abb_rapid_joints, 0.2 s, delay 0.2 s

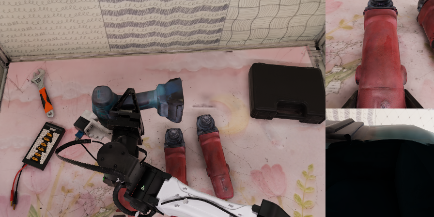R joints 63 128 105 25 69 -93, 397 130 290, 99 -11 0, 1 3 100, 61. L joints -84 79 20 -23 -57 -86, 154 150 37, 83 1 -56, 6 -100 8, 55. Camera 59 60 899, 46 0 -89, 0 -100 0
T_ROB_R: MoveAbsJ [63.0,128.0,104.9,24.8,69.3,-93.0], vmax, fine, tool0;
T_ROB_R: g_MoveTo 60.8;
T_ROB_L: MoveAbsJ [-84.4,79.3,19.8,-23.0,-57.4,-86.2], vmax, fine, tool0;
T_ROB_L: g_MoveTo 55.2;

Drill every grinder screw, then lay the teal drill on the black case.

T_ROB_R: g_MoveTo 21.3;
T_ROB_L: MoveAbsJ [-74.5,75.6,18.1,-4.8,-64.5,-69.8], vmax, fine, tool0;
T_ROB_L: g_MoveTo 14.9;
